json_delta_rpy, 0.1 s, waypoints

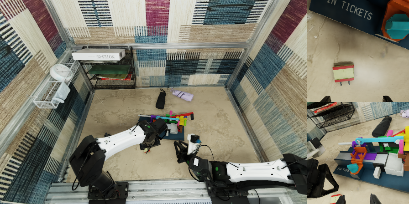R 181 -57 168, 87 43 -26, 30 -86 -42, 29. L 215 91 88, 21 -1 -98, 24 -97 6, 56. Camera -109 69 863, 63 0 -78, -2 -100 -1

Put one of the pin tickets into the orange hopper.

{"right": {"position": {"x": -0.3, "y": 0.5, "z": 0.2}, "rotation": {"roll": -0.2, "pitch": -0.1, "yaw": -0.1}}, "left": {"position": {"x": -4.7, "y": 15.1, "z": -9.7}, "rotation": {"roll": 2.6, "pitch": -0.7, "yaw": 1.2}}}
